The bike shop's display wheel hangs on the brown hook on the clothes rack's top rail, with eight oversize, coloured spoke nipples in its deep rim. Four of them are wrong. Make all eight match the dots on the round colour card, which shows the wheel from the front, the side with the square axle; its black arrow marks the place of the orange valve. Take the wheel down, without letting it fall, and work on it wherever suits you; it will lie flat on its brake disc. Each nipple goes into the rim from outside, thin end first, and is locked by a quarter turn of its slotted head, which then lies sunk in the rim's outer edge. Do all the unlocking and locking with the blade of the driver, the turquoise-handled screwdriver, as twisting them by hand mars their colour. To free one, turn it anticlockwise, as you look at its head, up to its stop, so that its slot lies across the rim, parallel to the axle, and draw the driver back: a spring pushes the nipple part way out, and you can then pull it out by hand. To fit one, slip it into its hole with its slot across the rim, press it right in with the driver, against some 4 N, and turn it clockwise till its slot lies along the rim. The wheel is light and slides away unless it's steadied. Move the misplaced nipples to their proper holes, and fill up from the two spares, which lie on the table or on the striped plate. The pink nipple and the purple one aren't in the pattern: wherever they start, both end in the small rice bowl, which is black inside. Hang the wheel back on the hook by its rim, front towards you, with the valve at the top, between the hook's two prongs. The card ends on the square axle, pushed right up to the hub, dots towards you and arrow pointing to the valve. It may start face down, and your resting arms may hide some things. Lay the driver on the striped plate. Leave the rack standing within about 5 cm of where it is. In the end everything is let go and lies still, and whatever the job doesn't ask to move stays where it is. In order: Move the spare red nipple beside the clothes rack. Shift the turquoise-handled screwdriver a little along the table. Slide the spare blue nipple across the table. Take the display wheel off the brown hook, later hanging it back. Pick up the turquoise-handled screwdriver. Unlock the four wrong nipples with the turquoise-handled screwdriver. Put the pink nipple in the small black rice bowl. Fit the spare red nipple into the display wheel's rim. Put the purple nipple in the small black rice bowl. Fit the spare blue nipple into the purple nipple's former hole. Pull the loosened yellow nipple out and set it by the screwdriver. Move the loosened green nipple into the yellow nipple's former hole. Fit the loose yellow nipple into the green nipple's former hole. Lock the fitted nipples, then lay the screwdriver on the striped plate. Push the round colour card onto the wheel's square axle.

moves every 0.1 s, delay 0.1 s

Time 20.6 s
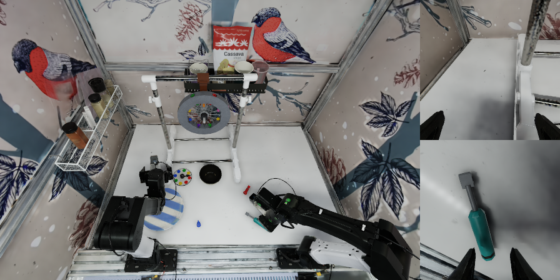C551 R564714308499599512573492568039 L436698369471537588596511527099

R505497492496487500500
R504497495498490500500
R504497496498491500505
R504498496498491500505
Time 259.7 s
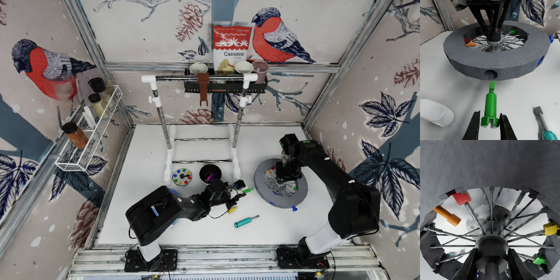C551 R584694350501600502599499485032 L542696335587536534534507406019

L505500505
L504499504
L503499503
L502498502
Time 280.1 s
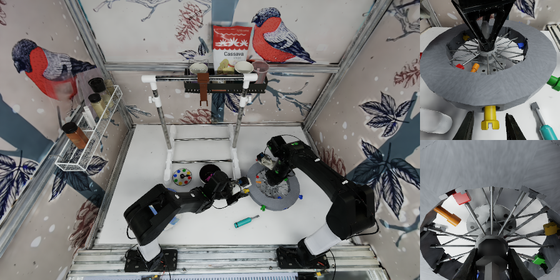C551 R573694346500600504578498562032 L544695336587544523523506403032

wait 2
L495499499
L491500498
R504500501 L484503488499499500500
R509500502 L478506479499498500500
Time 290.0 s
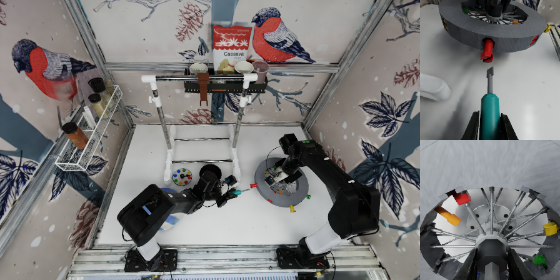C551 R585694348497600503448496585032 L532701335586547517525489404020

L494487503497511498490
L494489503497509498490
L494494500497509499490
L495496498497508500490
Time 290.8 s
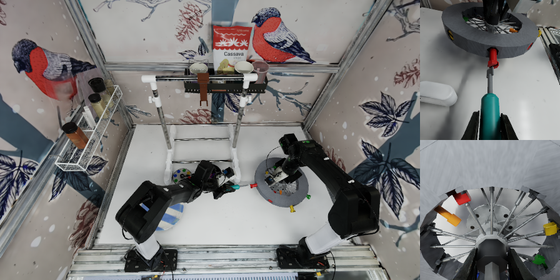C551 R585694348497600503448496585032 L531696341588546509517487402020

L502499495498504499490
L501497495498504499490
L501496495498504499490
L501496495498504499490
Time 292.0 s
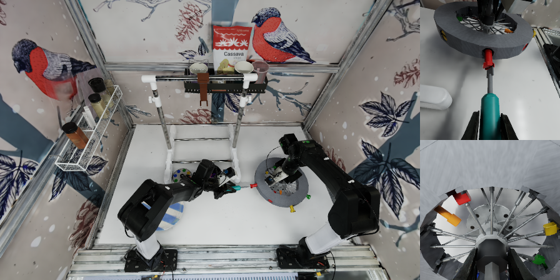C551 R585694348497600503448496585032 L531696339589546505513484402020

R498500499 L499501500
R497500499 L499503500
R498500499 L499503500
L499503500
L499503500
L499503500
L499503500
L499503500
L499503500
L500502501
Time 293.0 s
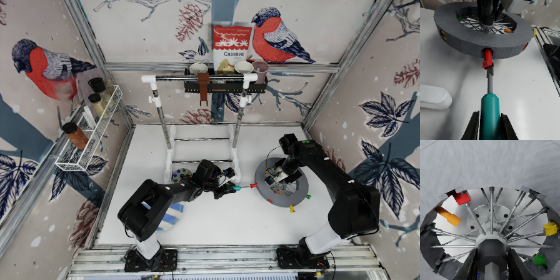C551 R585694348497600503448496585032 L531696339589545505513485402020

hold
hold
hold
hold
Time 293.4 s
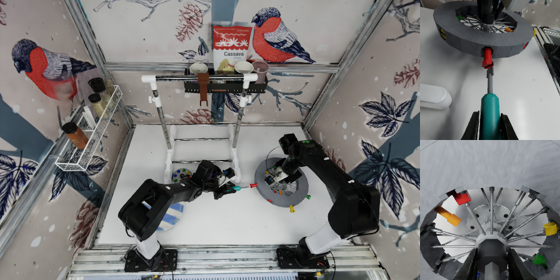C551 R585694348497600503448496586032 L531697339589545505513485402021

hold
R495500499
R491500498500498500490
R492500498
R493500498
R495500499 L500499501
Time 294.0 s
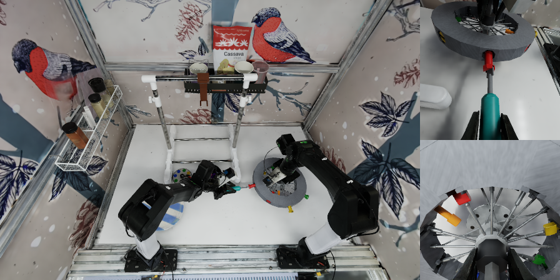C551 R582694347497600503446496584032 L531697339589545505513485402021

R494500499 L500498500
R494500498500499500490 L500497500
R494500499 L500496501
R494500498500498500490 L500495500
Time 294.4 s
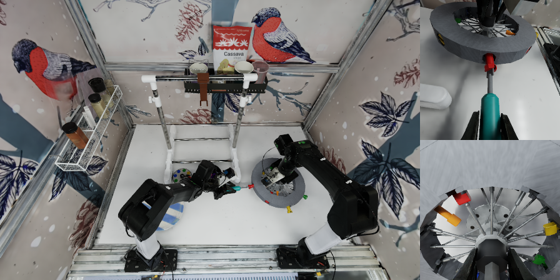C551 R581694347498600503446496584032 L531697339589546505513484402021

R494500499 L500495500
R495500499 L500494501
R495500499 L500494501
R495500499 L500494501
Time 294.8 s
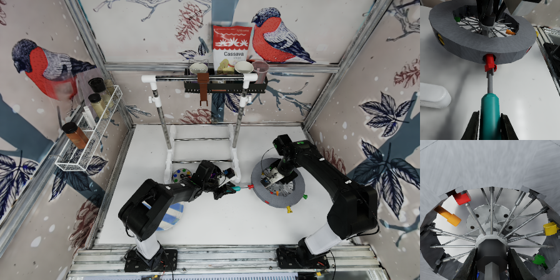C551 R580694347499600504445497584032 L531697339589546504513484402021

R495500499 L500494501
R496500499 L501494501
R496500499 L501494501
R496500499 L501494501
R497500499 L501495501
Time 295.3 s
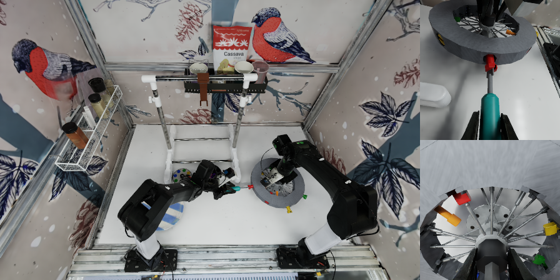C551 R579694347498600503445496583032 L531696339589546504513484402021

L501497501
L501498501
L501498501
L501498501
L501498501
L501498501
L501498501
L501498501
L501498500
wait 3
L501499500498500499490
L500499500495500499490
L501498499488500498490
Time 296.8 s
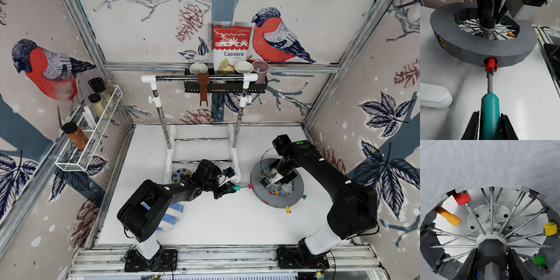C551 R579694347498600503445496583032 L531696339589546505514484402021

L500499498481500497490
L500501494474500496490
L501503494471500496490
L501503495469500495490
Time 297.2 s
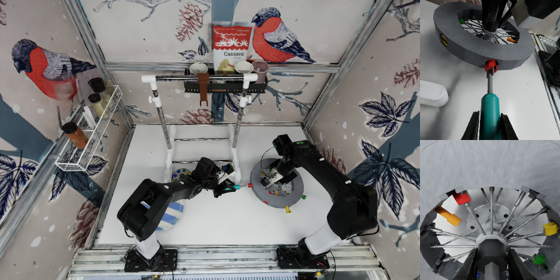C551 R579694347497600503445496584032 L531695340590544500515467407021

L501503494468501495490
L501502494468501495490
L501502494468501495490
L501502495472501496490
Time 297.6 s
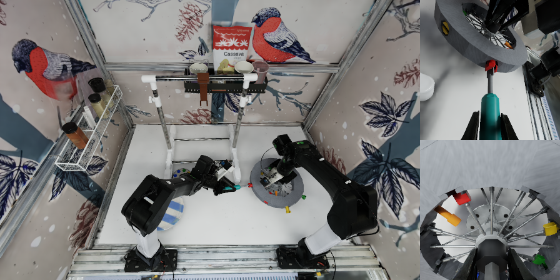C551 R579694347497600503446496584032 L531694339592538490515442420021

L501502495476501496490
L501502496483501497490
L501503496489501498490
L501503497493502499490
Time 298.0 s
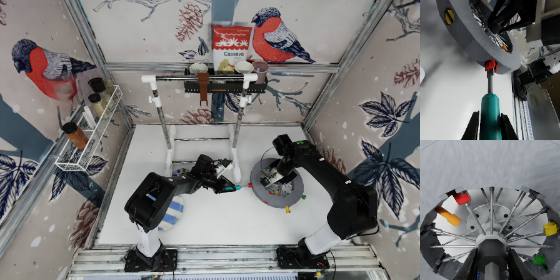C551 R579694347497600503446496584032 L531694339593534485514429431021

L500504498495502499490
L500505498496502499490
L499507497496502500490
L499508497496501500490
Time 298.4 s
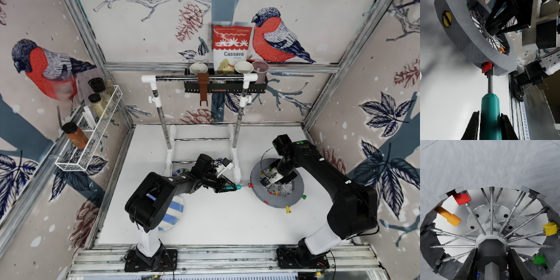C551 R580694347498600503445496584032 L531693339593532483512428432021

L499507498497501501490
L499506498
L499504498
L499504499
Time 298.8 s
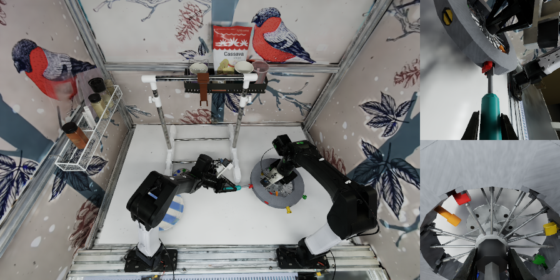C551 R580694347498600503445497583032 L531694339593531482511427433021

L499504499
L499504499
L499503499
L499503499
hold
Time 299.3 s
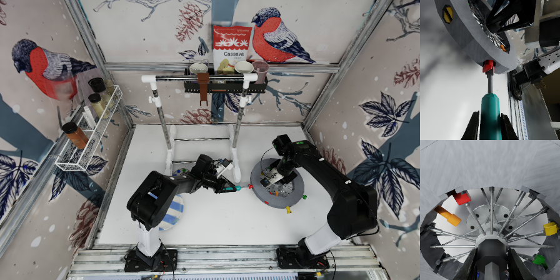C551 R580694347498600503445497583032 L531694338593531482512426433021

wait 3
R497500500
R494500500
R492500499
R490500498
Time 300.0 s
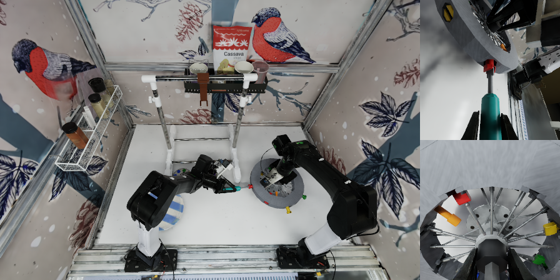C551 R579694346498600503444496583032 L531695338593532481512426434021

R490500498500502501490
R490500498
R489500498
R488500497500503501490
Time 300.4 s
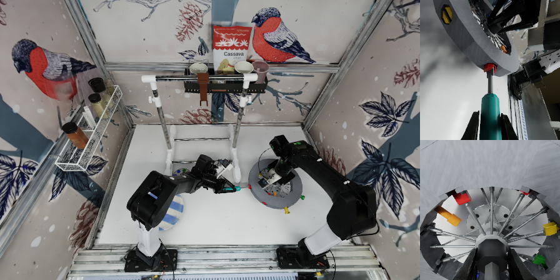C551 R577694346498600503445497583032 L531695338593532481512426434021

R490500498
R492500499
R495500500
R496501500
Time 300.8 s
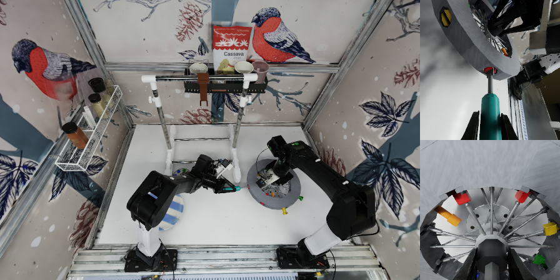C551 R575694345499600503446497584032 L531695338593532482512426434021

R496501500
R496500500
R496500500
R496500500
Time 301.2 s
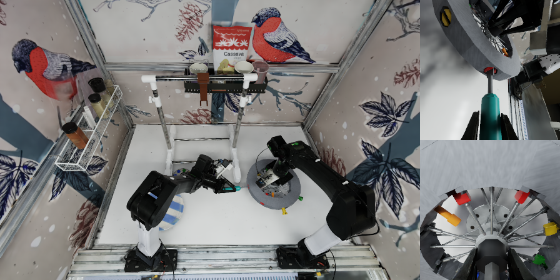C551 R575694345499600503447496585032 L531695339593532482512426434021

R497500500
R498500500
hold
hold
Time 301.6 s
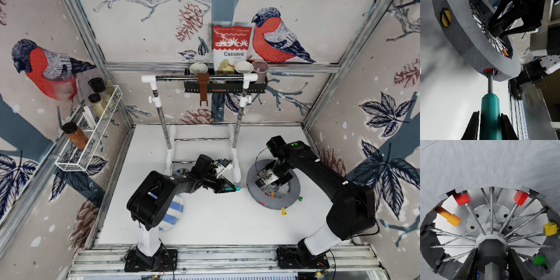C551 R575694345498600503447496585032 L531695339593532482512426433021

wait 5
L500500500508499501490
L501500500515499503490
L500500500522499504490
L500498499527499505490
L500497498529499505490
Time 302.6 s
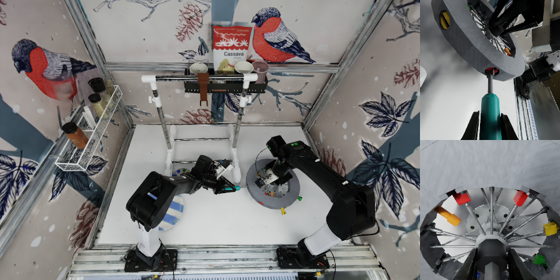C551 R574694346498600504447496585032 L531696339592536488514438423021

L500498499530498505490
L500498500530499505490
L501497500530499505490
L501497500530499505490
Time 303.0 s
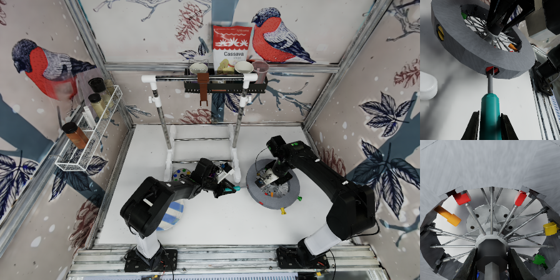C551 R574694346498600504447496585032 L531696339590543500518461410021

L501497500530499505490
L501497500530499505490
L501496500530499505490
L501496501530499505490
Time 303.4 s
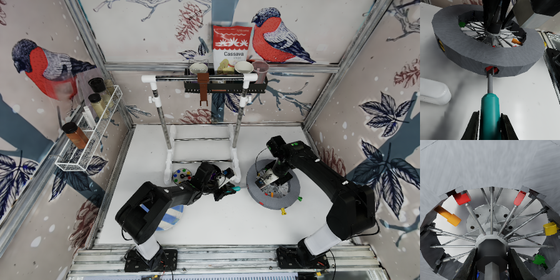C551 R574694345498600503447496585032 L531696338588546512520488403021

L501496501530499505490
L501497500530499505490
L500497500530499505490
L500497500530499505490
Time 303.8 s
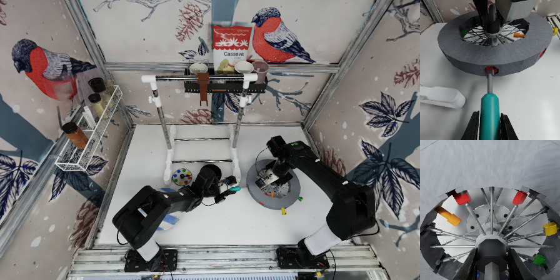C551 R575694345498600503447496585032 L531697338586544526521516404021

L500496500530499506490
L501496499530499506490
L501496499529499506490
L501497499529500506490
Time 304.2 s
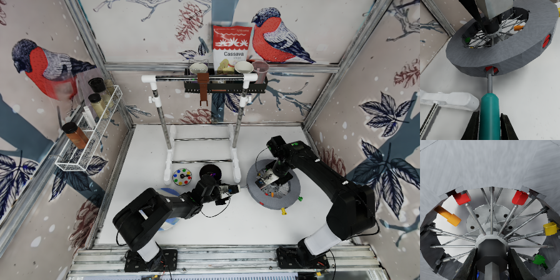C551 R575694345498600503447497585032 L531697339583540539521543412021

L501497499529500505490
L501498499529500505490
L502498498529500505490
L500498498521501504490
